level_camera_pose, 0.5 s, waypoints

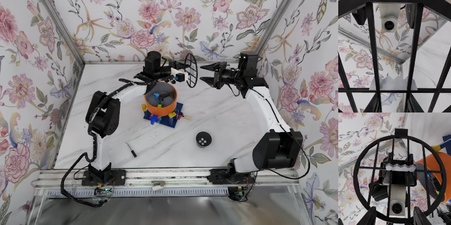R 150 588 538, -85 29 44, 5 88 -48, 46. L 94 637 601, 96 12 24, 3 85 -52, 33. Camera 903, 0 87 50, 100 0 0
R537647384415529544505588452046 L523659400596512524503585448033

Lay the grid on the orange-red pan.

R538647384415529544505588452047 L525655399597508522504588452000
